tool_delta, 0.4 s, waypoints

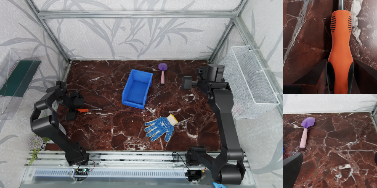R 279 616 430, 3 64 77, 100 0 -4, 86. L -423 888 382, 15 99 0, 9 -1 -100, 26. Camera 908, -1 87 49, 100 1 0

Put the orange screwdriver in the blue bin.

R500500500500500500500 L545496425502500497474
